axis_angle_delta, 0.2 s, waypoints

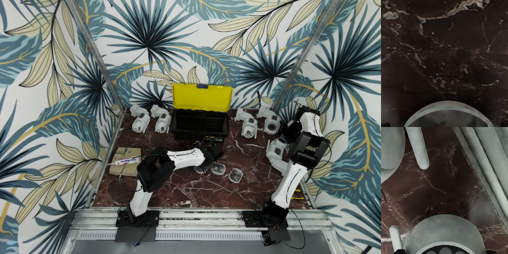R 414 -510 79, 6 8 -100, -53 -84 -10, 61. L 273 -3 29, 35 5 -94, 16 -99 1, 85. Camera -125 58 884, 62 0 -79, 0 -100 0

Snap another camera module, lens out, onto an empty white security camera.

right position: -0.6 1.0 0.1; rotation: 0.68 0.16 0.72 0.7; gripper: 5.0
left gripper: 8.5
